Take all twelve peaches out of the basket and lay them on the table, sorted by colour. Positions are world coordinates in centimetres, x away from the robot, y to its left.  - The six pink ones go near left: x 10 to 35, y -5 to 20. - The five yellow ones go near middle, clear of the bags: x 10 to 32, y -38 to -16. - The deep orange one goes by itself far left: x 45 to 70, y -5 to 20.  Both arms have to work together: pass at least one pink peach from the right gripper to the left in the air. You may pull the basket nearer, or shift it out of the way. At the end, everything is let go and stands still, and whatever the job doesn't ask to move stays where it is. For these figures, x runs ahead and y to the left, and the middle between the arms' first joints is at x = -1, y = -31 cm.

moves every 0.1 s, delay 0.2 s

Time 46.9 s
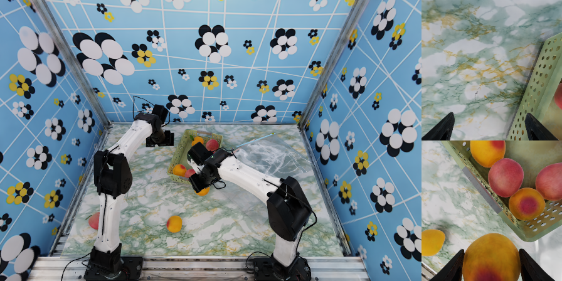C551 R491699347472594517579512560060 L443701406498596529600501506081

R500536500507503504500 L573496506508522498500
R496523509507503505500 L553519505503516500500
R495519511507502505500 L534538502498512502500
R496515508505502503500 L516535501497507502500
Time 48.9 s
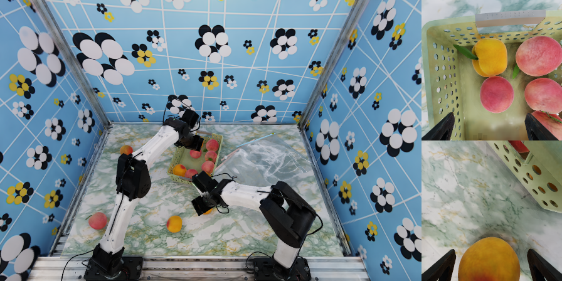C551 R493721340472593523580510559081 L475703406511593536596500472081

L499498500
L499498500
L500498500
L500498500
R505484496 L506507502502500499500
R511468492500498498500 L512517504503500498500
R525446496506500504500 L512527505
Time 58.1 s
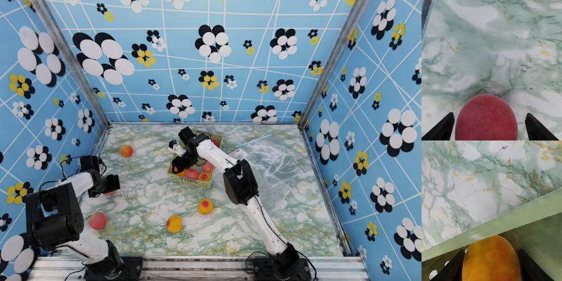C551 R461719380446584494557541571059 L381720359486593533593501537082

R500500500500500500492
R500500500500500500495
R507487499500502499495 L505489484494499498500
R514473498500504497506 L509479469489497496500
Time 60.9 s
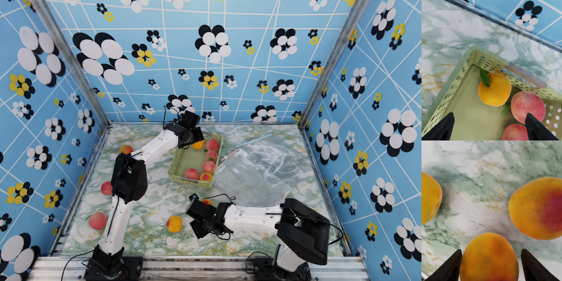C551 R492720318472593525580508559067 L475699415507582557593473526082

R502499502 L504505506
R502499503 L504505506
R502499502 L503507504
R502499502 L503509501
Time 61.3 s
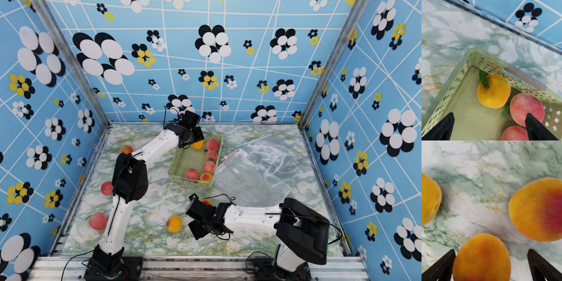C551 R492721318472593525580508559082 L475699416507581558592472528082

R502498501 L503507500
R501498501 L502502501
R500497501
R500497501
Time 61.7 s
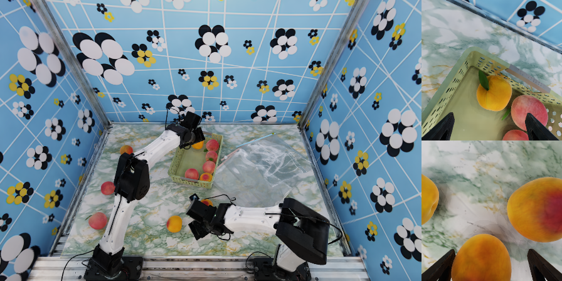C551 R493721318472592526580507559082 L476702417506582558592473528082

R500497501
hold
hold
hold
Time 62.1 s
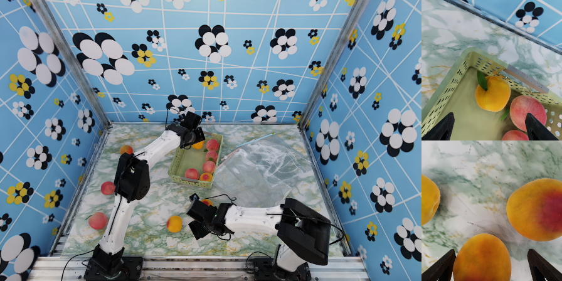C551 R493720319472592527580508559082 L476701417506581558592473528082

hold
R509488494499498497500 L504511504501501500500
R517476488498495494500 L508521509
R525454494502495500500 L509531512
R528439503506494507500 L508537513
R542442517511498511500 L507530512
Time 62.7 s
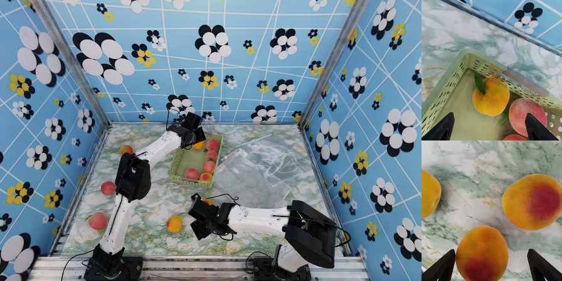C551 R495718318473592526580507559082 L477703418507580559592472528082

R556455525513502511500 L507520513
R568476529515507507508 L506511513
R569484530516509506508 L505507512502500499500
R567484533519512504507 L503504507501500500495
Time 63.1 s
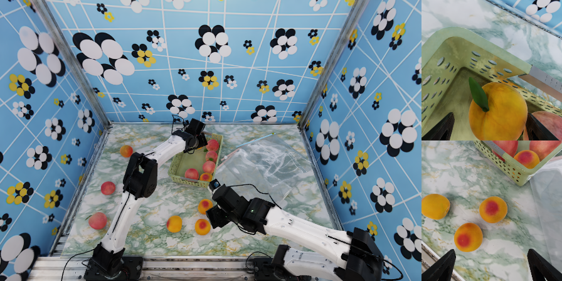C551 R510696325460581542582511556083 L479717421506582557592474528082

R565480536522514503500 L502502504501500500495
R560479535521516501500 L500501500500500501492
R557480534519517499500 L499500500500500500492
R546483528514514498500 L499500500500500500492
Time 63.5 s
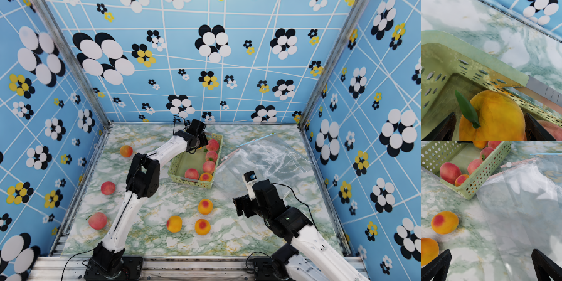C551 R536692336470568566593506536091 L480718424506581558592473528077

R537489523509511498500 L499500500500500500492
R517491515506504499500 L500500499500500500492
R502493509504498500500 L500500499500500500492
R494496506503496500500 L500500499500500500492
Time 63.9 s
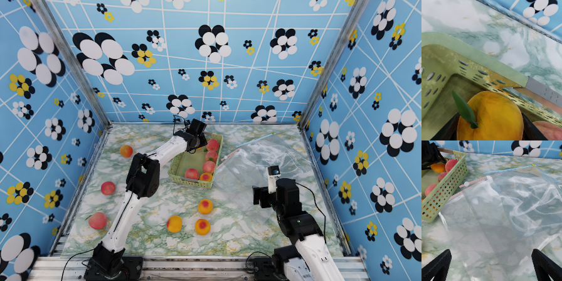C551 R554688344488559580599501514091 L480718424506581559592473528066

R493497505502495500500 L499500500500500500492
R494497505502496500500 L499500499499500500492
R494497504502496500500 L499500499499500500495
R495497503501497500500 L500501499499500501506
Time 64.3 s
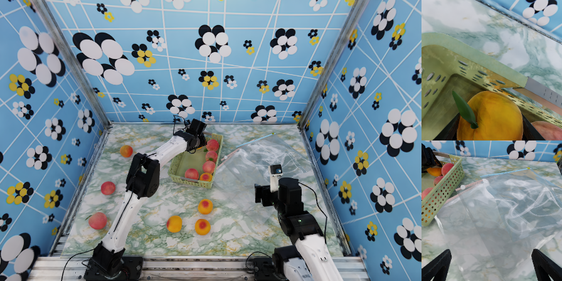C551 R555687345489558581599500513091 L480718424506581559592472528063

R496497502
R498498501
R498498501
R499497501
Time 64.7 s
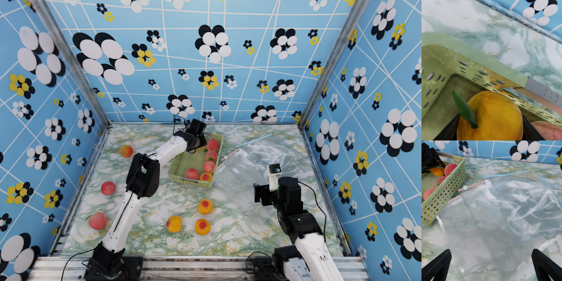C551 R554687346487558581599500516091 L480718424506581559592473528062

R500498501
R501498501
R501498500
R501498500
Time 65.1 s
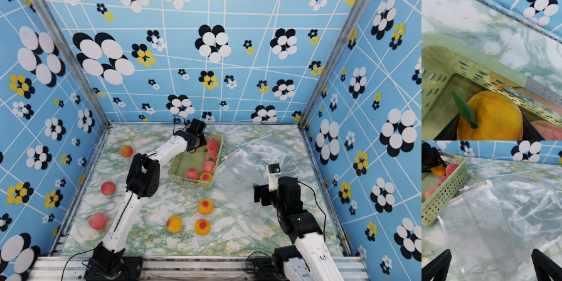C551 R554687346486558580599500517091 L480718424506581558592473528062

R501498500
R501498500
R501498500
R500498500 L496489490497502502500
R500498500 L493479481494503504500
L493454475494506505500
L493428472495508506500
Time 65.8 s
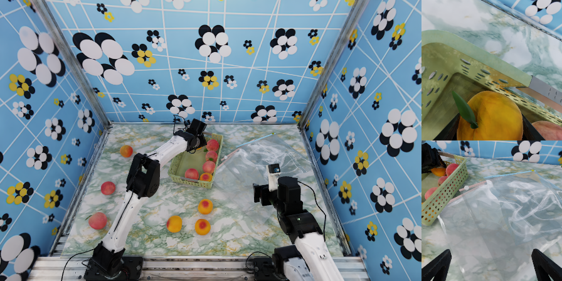C551 R554687346486558580599500517091 L479719423505582557592474529062

L499397477503511502500
L507374483512514498500
L503388462511517499500
L498411442507519501500
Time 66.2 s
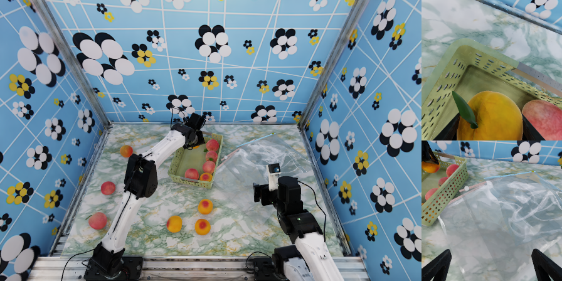C551 R554687346486557581599500517091 L477706418503585553595482525062

L488452419501521506500
L486478413499522507500
L484495413499523506500
L486497417501524504500
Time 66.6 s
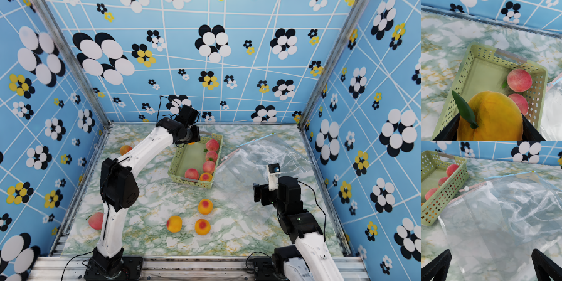C551 R554687346486557581599500517091 L474683400507583555599486509062

L490495424505524501500
L493494428508524499500
L498504436510524497500
L500516443510523496500
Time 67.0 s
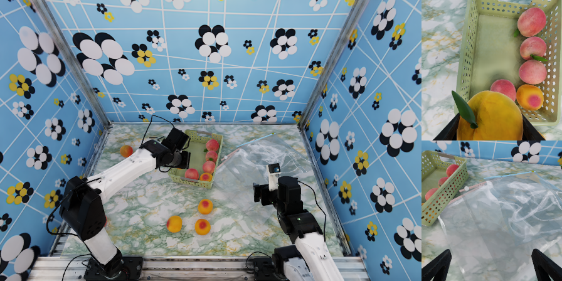C551 R554687346486557581599500517091 L466687374509587548599495491062

L501536461507518497500
L502550476504514498500
L505548490502510498500
L507542496502508498500
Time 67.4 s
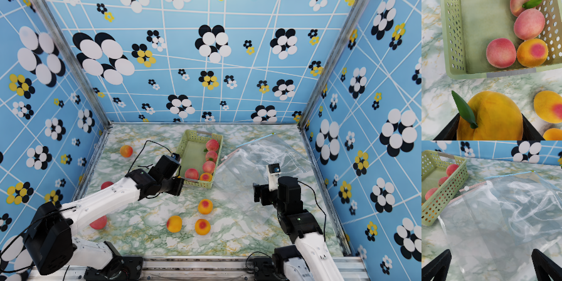C551 R554687346486558581599500517091 L461698351516586548595499469062

L510529501503506496500
L509522501503504495500
L507517499502504496500
L505516497501503496500
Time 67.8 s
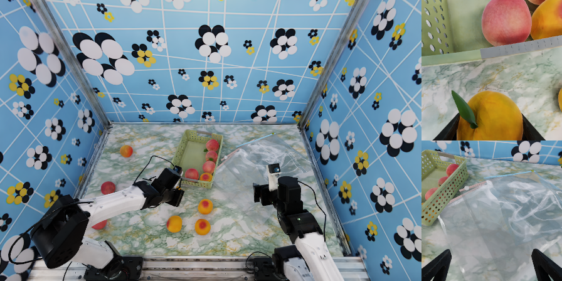C551 R554687346486558581599500517091 L460713348515588545594502465063

L504511496500503497520
L504506496500503497520
L505500497501503496513
L505500497501503496500
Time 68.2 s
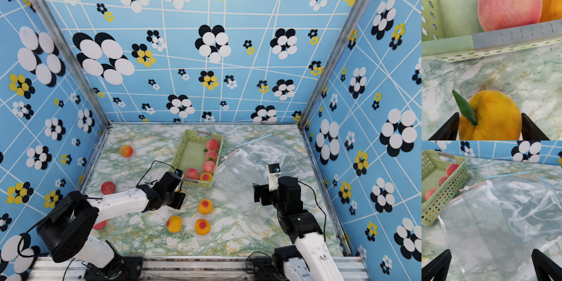C551 R554687346486558581599500517091 L460719348515588545593502464075

L504500496500503497500
L503501495500503497500
L503500496500502498500
L502498497
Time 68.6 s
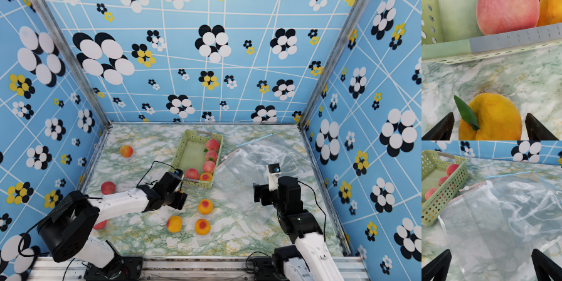C551 R554687346486558581599500517091 L461719348516588546593501464082

L503496500
L502496500
L501496500
L500497500
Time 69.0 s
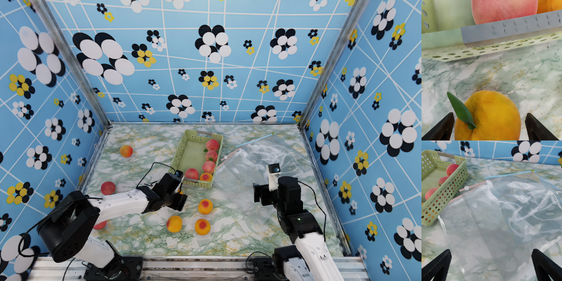C551 R554687346486558581599500517091 L461720348518588545593501463082

hold
hold
L486495476490506507500
L472490451481512514500
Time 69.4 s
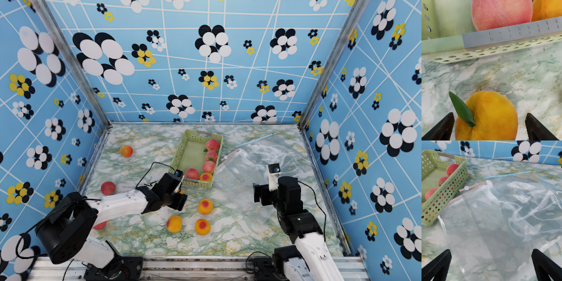C551 R554687346486558581599500517091 L461719348518587546593500462082

L479460457478519514500
L491435473478524510500
L506437509475525506500
L507455529470524506500
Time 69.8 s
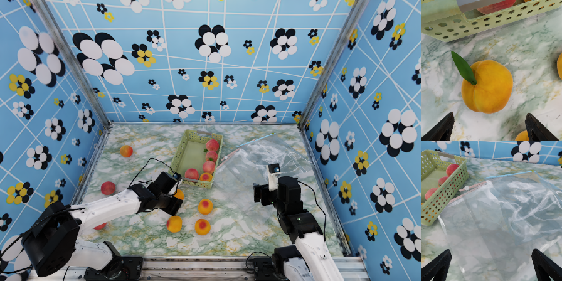C551 R554687346486558581599500517091 L458710340517593534587502451082

L506488538464523507500
L507505536462523505500
L511509536469520500500
L516507540477517495500
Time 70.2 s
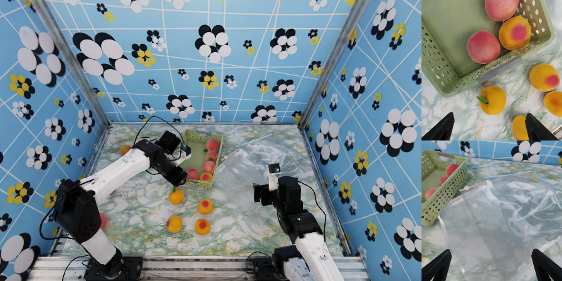C551 R554687346486558581599500517091 L464692356520596517578495437082

L515516529483514494500
L513526520485511495500
L505524500486507499500
L500517492488504500500
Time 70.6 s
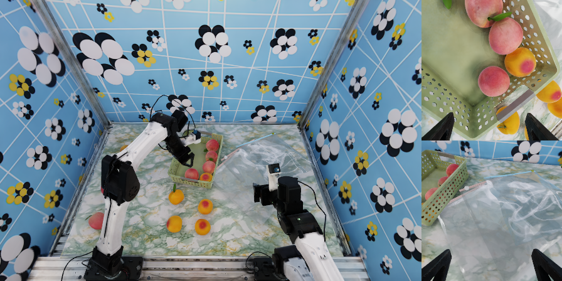C551 R554687346486558581599500517091 L471695379525597496564480426082

L496509486490501501500
L496504489492500500500
L497504492493500500500
L497504492494500500500
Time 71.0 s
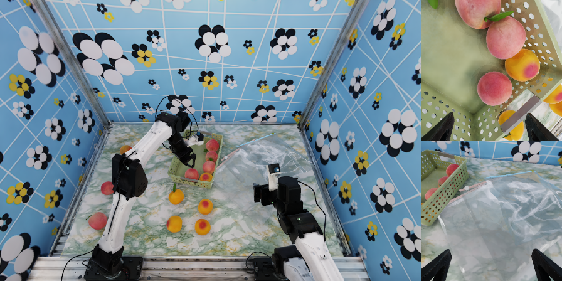C551 R554687346486558581599500517091 L472699380525596490561476424082

L497505495495499500500
L497507496495499500500
L498507498496499501500
L499506499
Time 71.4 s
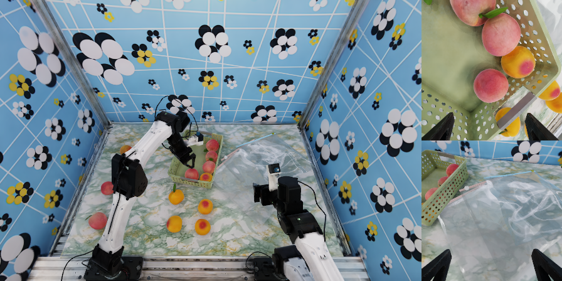C551 R554687346486558581599500517091 L472699378526596487560473425082

hold
L501497501
L501496501
L501497501
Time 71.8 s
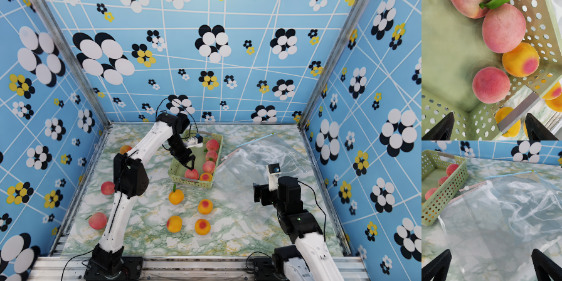C551 R554687346486558581599500517091 L471701378525595483561471426082

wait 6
L504510500501503502500
L507522500501506505500
L509533500500507506500
L511544499498508506500
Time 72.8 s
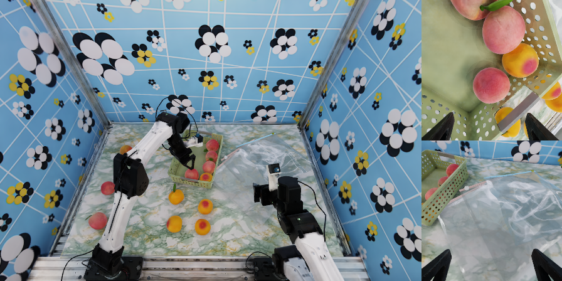C551 R554687346486558581599500517091 L472701378525595484561471426082

L508546497497506505500
L503542495497505505500
L499533493498504504500
L499527493498504504500
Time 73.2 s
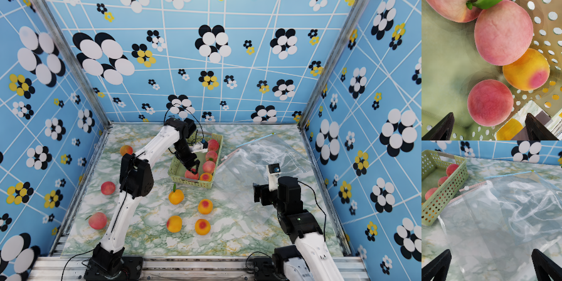C551 R554687346486558581599500517091 L475710377521596480558472423082

L499520495499503503495
L499512499500503502495
L498510500500502502492
L498508499500502502492
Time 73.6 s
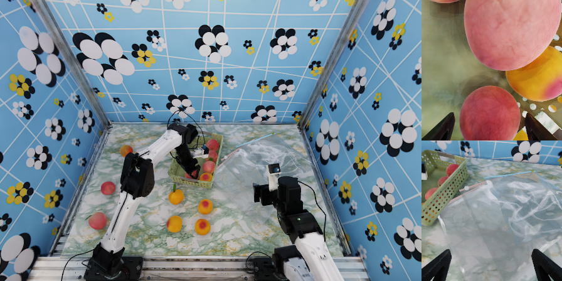C551 R554687346486558581599500517091 L476716374519596477557470423079

L498508499500502502492
L497508499500502502492
L498507499500502502492
L498506499500502502492
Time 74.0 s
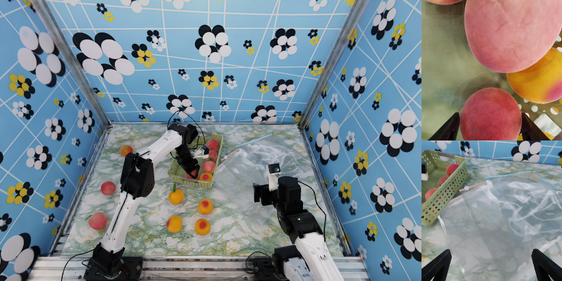C551 R554687346486558581599500517091 L476717375519596478557471423068

L499505499500501501492
L499504499499500501492
L499503499499500501492
L499502499499500501495
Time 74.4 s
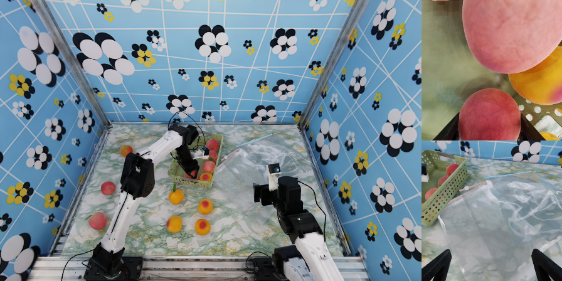C551 R554687346486558581599500517091 L475717375517596478556472422063

L499502499499500501495
L499502499499500501506
L499502499
L499502499
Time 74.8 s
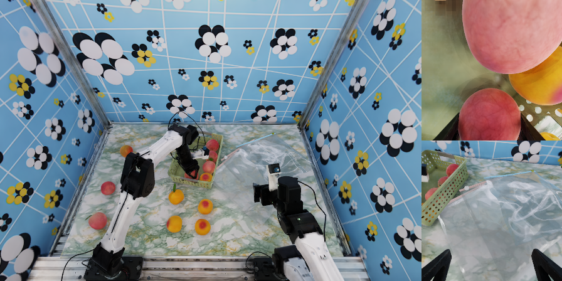C551 R554687346486558581599500517091 L475718375517596478556472422063

L499502499
L499502499
L499502499
L499502499
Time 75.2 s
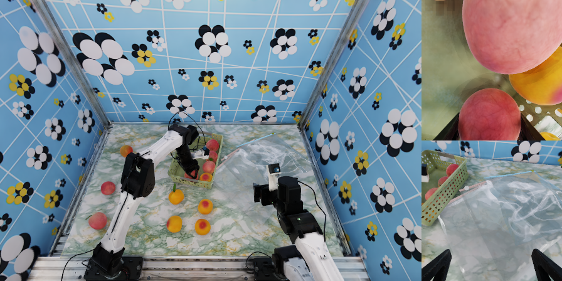C551 R554687346486558581599500517091 L475718375517596478556472422063

L499502499
L495486495
L490470492499499502500
L491445499506499499500
L493421510514499496500
L478410509518496495500
L460403502519493495500
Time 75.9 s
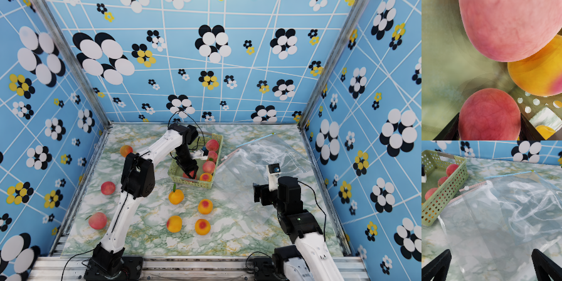C551 R554687346486558581599500517091 L473715373514596476557473422063

L434421490514488498500
L421445485510485501500
L417471480508483503500
L419484480509483503500
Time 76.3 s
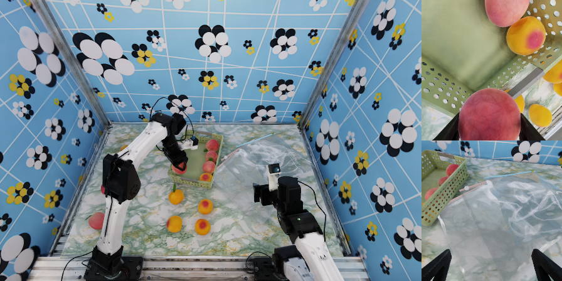C551 R554687346486558581599500517091 L460695372514598488563481424063

L421486478513481503500
L422482480516480503500
L421481482519478504500
L421483484519476505500
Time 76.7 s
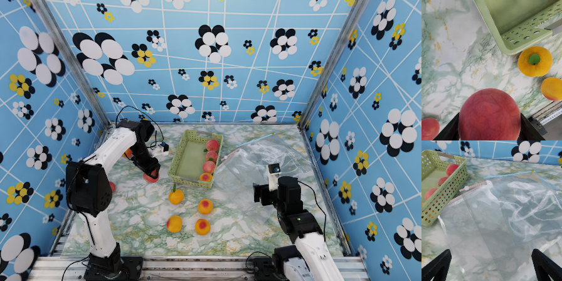C551 R554687346486558581599500517091 L431695360509599487578485440063

L420489485519474507500
L419492488519473508500
L419499491519472509500
L418505494519472510500
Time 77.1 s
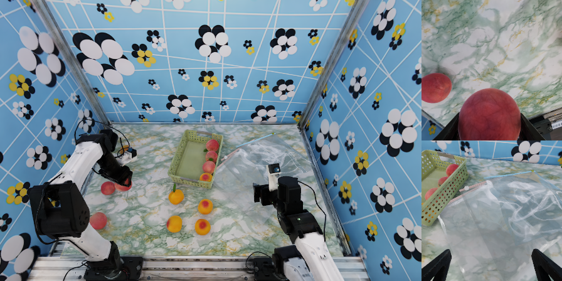C551 R554687346486558581599500517091 L405695350504600497593495464063

L435519494515477509500
L450529495513482508500
L473529500511491507500
L486526506510497506500
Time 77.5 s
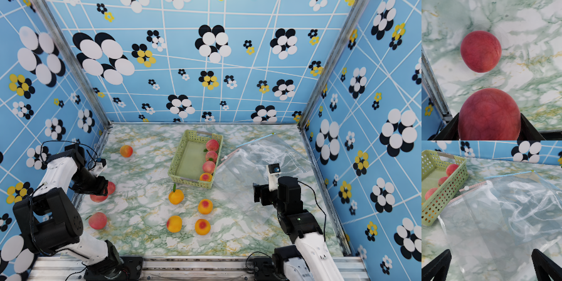C551 R554687346486558581599500517091 L383702342498600501600502492063

L491518513510499505500
L492515514510499504500
L494511512509499503500
L496509508507499502500
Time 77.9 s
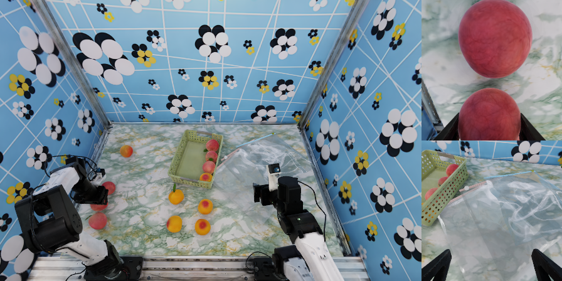C551 R554687346486558581599500517091 L379715338496600501600504498063

L495503509507499502520
L496500508507499502520
L496499508507499502512
L495494509507499502500
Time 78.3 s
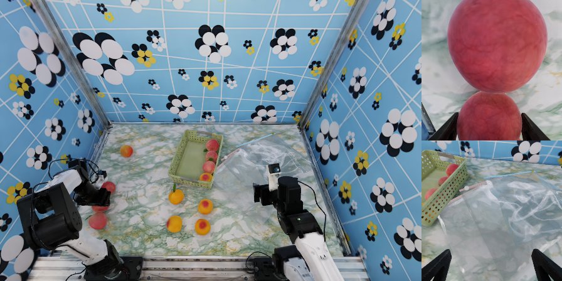C551 R554687346486558581599500517091 L379720338495600501600505498075

L495492510507499502500
L495492509507499502500
L496492508506499502500
L497492506505500501500
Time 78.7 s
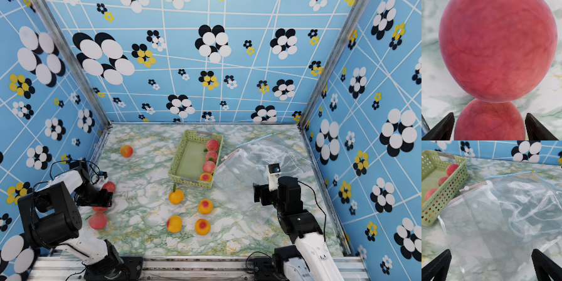C551 R554687346486558581599500517091 L378721338495600502600505498081

L499493504504500501500
L500495503503500500500
L501497502
L502500500
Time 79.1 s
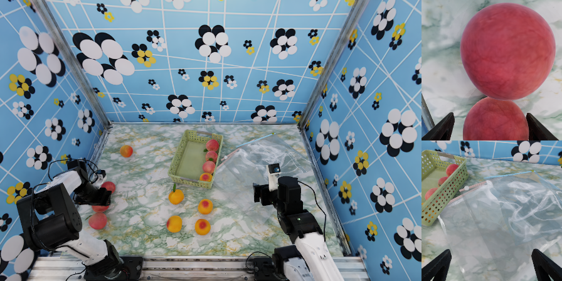C551 R554687346486558581599500517091 L377719340493600506600507499081

hold
hold
L507485489496498497500
L513470478491496495500
